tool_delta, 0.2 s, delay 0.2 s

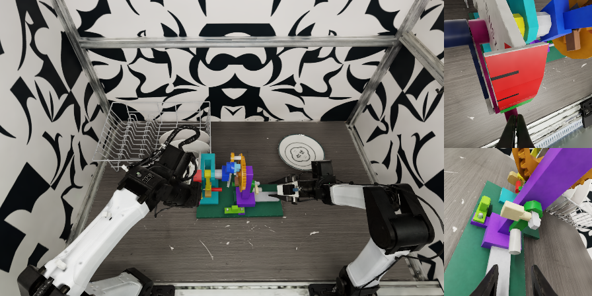R 189 795 451, -91 36 19, -3 -51 86, 35. L -67 668 349, 39 87 30, 92 -34 -21, 0. Camera 887, 1 78 63, 100 -1 0

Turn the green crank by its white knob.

R499504537499500500503 L492494468499509524500
